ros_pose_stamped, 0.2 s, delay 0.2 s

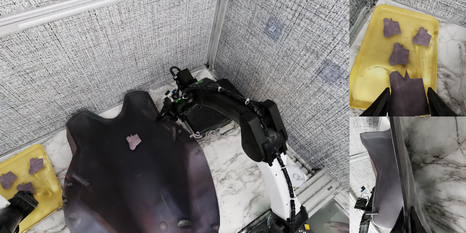R 515 -141 111, 18 80 -57, -39 -47 -79, 8. L 481 375 102, 65 10 -75, 28 -95 12, 52. Camera 152 -2 752, 46 -27 -85, -51 -86 -1
right_pose: {position: {x: 0.5147, y: -0.1406, z: 0.1111}, orientation: {x: -0.857, y: 0.220, z: 0.013, w: 0.465}}
right_gripper: {position: 0.0076}
left_pose: {position: {x: 0.4809, y: 0.3750, z: 0.1023}, orientation: {x: 0.923, y: 0.154, z: 0.353, w: 0.006}}
left_gripper: {position: 0.0520}

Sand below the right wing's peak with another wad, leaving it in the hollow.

right_pose: {position: {x: 0.5148, y: -0.1407, z: 0.1108}, orientation: {x: -0.857, y: 0.220, z: 0.013, w: 0.465}}
right_gripper: {position: 0.0012}
left_pose: {position: {x: 0.4720, y: 0.3032, z: 0.1945}, orientation: {x: 0.899, y: 0.202, z: 0.384, w: 0.063}}
left_gripper: {position: 0.0112}
